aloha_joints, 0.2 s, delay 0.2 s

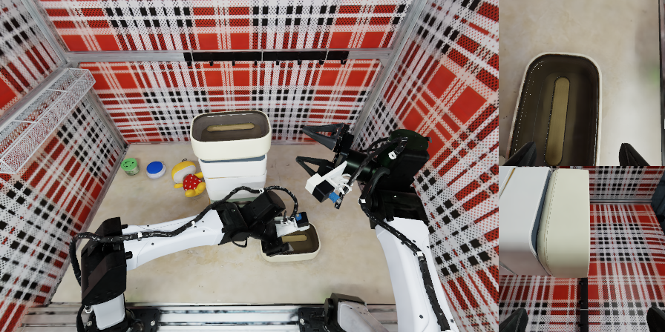R joints -9 64 66 -5 -69 -92, 299 -193 439, 50 87 0, -1 1 100, 95. L joints -63 111 88 -27 13 16, 198 -175 151, 7 -66 -75, -99 -10 -1, 62. Camera -53 -65 795, 64 0 -77, -1 -100 -1
[-1.098, 1.945, 1.539, -0.476, 0.234, 0.281, 0.65, -0.152, 1.113, 1.156, -0.081, -1.211, -1.608, 0.99]

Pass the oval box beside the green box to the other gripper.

[-1.111, 2.004, 1.583, -0.486, 0.248, 0.308, 0.66, -0.152, 1.113, 1.156, -0.081, -1.211, -1.608, 1.00]
